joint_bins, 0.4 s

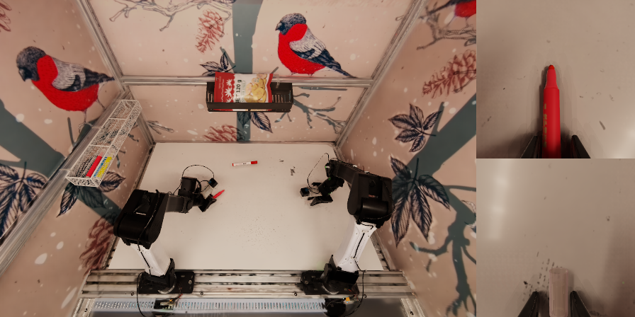R joints -12 119 79 -59 -19 -114, 340 -320 15, -10 34 -94, 98 19 -4, 27. L joints -9 102 38 11 27 29, 352 167 14, 44 -53 -73, -75 -66 3, 26. Camera -100 46 874, 64 0 -77, 0 -100 1

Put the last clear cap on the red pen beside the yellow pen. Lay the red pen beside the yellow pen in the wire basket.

128 125 129 128 129 128 0 129 125 127 129 129 127 0
